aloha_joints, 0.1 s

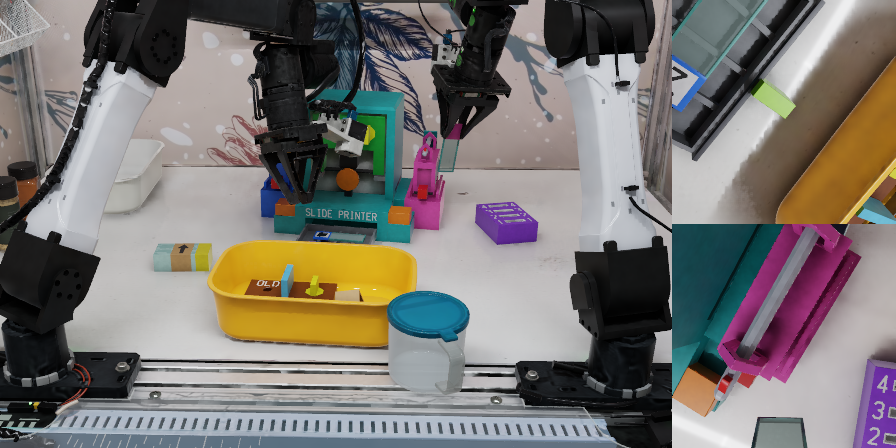R joints 15 112 108 -67 -7 -3, 425 -174 166, 26 21 -94, 32 -94 -12, 26. L joints -35 124 112 -87 17 25, 289 48 112, -28 -16 -95, -80 -50 32, 36. Camera -704 -27 467, 93 2 -37, 3 -100 0
[-0.614, 2.160, 1.955, -1.517, 0.296, 0.438, 0.38, 0.255, 1.962, 1.877, -1.174, -0.128, -0.047, 0.27]

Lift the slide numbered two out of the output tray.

[-0.696, 2.241, 2.093, -1.472, 0.116, 0.764, 0.37, 0.169, 2.030, 1.932, -1.193, -0.091, -0.084, 0.20]
